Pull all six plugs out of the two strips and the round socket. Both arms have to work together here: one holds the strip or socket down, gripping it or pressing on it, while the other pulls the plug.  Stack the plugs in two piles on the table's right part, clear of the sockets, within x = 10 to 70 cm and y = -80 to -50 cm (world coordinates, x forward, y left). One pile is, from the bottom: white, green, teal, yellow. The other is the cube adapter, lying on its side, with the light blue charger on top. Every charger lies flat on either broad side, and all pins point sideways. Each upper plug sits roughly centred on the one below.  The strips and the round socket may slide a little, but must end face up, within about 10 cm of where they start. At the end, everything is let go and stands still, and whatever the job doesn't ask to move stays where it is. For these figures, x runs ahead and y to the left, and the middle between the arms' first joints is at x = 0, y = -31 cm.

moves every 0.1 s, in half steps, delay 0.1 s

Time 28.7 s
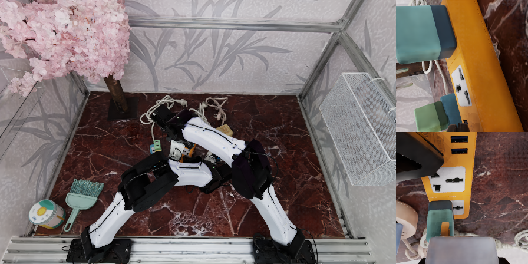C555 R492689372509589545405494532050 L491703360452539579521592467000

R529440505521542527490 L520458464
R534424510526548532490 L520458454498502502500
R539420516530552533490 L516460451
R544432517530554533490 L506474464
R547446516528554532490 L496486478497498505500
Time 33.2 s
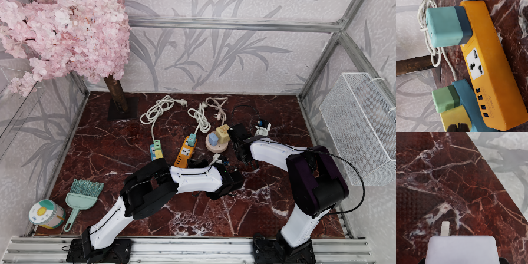C555 R578691365572553545569454444050 L496694352453540579520592466000

R548518484549546504490
R548516484551546501490
R548518482553544501490
R548520482553544499490
R547526480555542499490
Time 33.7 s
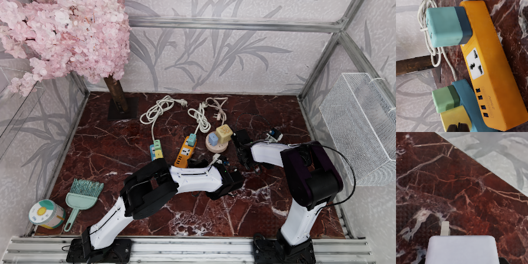C555 R586697361579548538554474420050 L496694352453540579520592466000

R544528482552540497490
R534518486542530495490
R523514494533522494490
R516512499525514492490
R514516500517510491490
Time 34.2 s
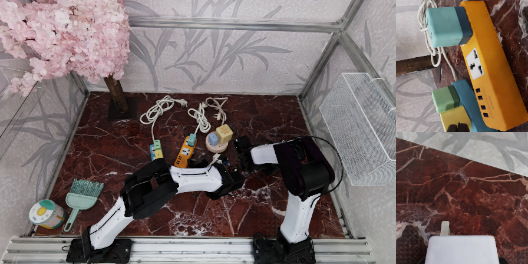C555 R591704358584544532538495408050 L496694352453540579520592466000

R516516497512508490490
R516512497510508490490
R514508498510508488490
R514506498508506488490
R512506498506506489490
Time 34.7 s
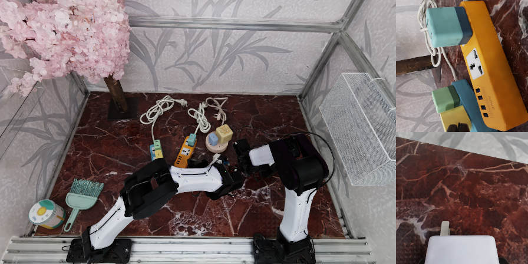C555 R591709358585543532536499407050 L496694352453540579520592466000

R512504500506504489490
R512502498506504489490
R512496498506504489490
R511494496504504489490
R511494496502504489490
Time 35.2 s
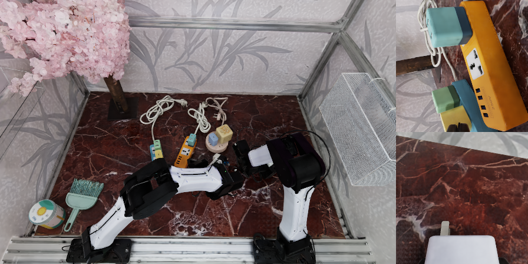C555 R591711359585542532535501406050 L496694352453540579520592466000

R511494496502504489490
R511494494502504487490
R511494496500504490490
R508494497501502492490
R506494499
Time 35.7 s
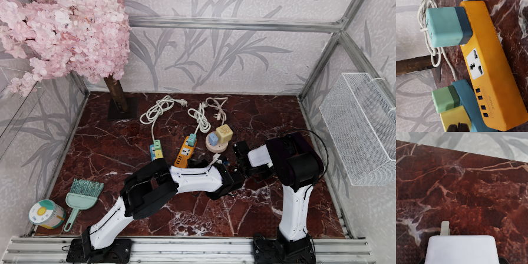C555 R592711358587539531534500406050 L496694352453540579520592466000

R502494502
hold
hold
hold
hold
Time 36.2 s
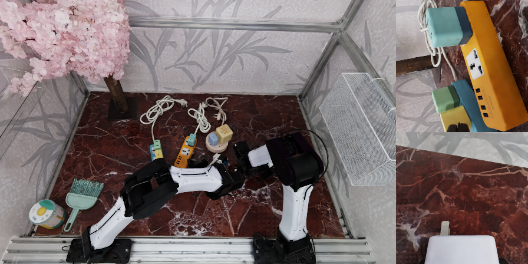C555 R593710358587537531533500406050 L496694352453540579520592466000

R498500500500500502518
R498500500500500502518
R498500500500500502513
hold
hold
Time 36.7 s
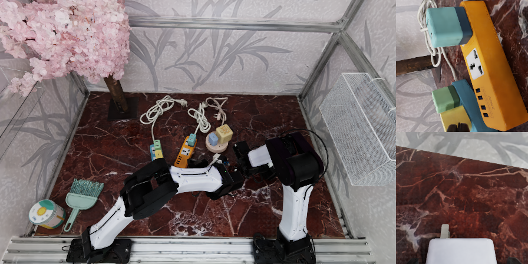C555 R593710358588537531533500406067 L496694352453540579520592466000

hold
L480498491498508500500
L462494482496516499500
R481486497 L445486473493524497500
R466470492498498502500 L450478478494530491500
R447454487496492503500 L456482479494534487500
R434444483494486503500 L460490481492538487500
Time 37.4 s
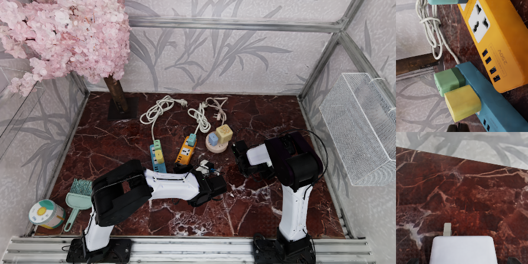C555 R591708358588537531534499406067 L482692345460541582513591461000

R429446486490476504500 L466496480490542488500
R428456492487466504500 L470496479490546488500
R429470498481458505500 L472494480492548487500
R429482500477454506500 L473494482494552487500
R428490506477450506500 L488512502496546489500
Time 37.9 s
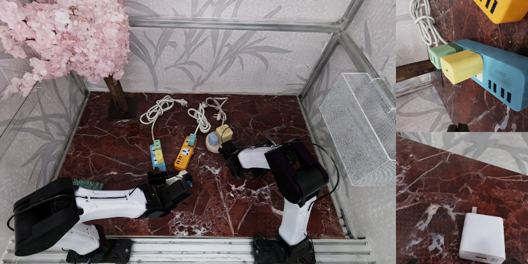C555 R577698357580539546551496414067 L465690338480547586506588453000

R425492513479448506500 L503530520498542490500
R423494515479444506481 L528526523499532492500
R420492520481442507481 L542510517501526492500
R418490520483442507490 L549492514504520489500
R417490523483440507500 L541494511502514489500
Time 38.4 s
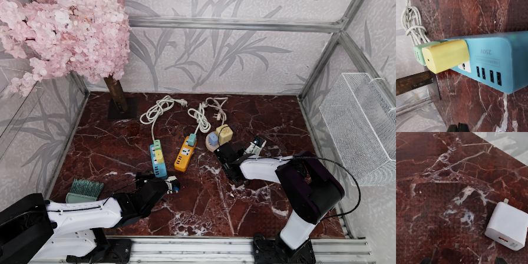C555 R565695359563547562574487434048 L459694339493549587499587451000

R415490523485440507500 L534498506501510492500
R414490521485438509500 L529502505499508492500
R412488519487438508500 L523500504499508492500
R412486519487436508500 L517494505501504492500
R412486519490436510500 L513492504503502493500
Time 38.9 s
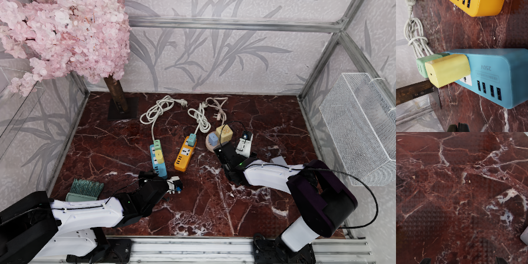C555 R554694361543554572590483460048 L462695340498549587499587450000

R414486517492434510500 L509494503
R412484517493434509500 L502496502
R412482517493434509500
R410478518496434511500
R410472520496434513500
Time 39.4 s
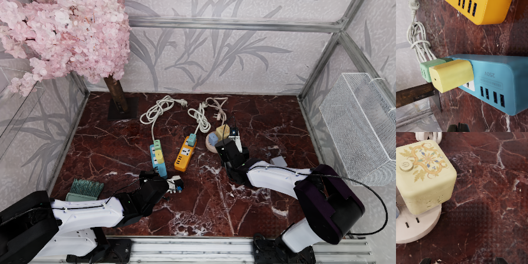C555 R542693363516562577598482494048 L464694340500549587501587451000

R406464522500434514500
R401456525503432516500
R401452525503432518500
R401454523503432518500
R402460521503430516500
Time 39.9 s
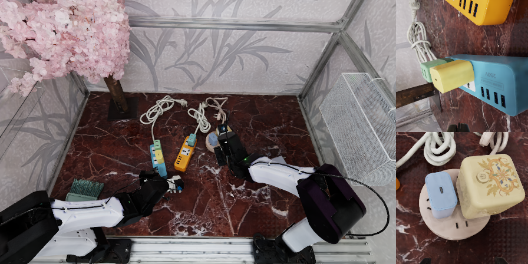C555 R531692365489569572595485528048 L464694340500549587501587451000

R405472514500430514500
R408484510498430511500
R410486508498430511500
R412482505498428513500
R411480503500428514500
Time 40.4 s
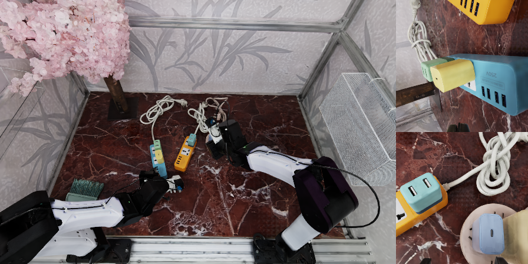C555 R517688370461570560578491562048 L464694340500548588501588452000

R413480501500428514500
R415482499500428514500
R416484496498430514500
R420486494499430516500
R421488491499430516500
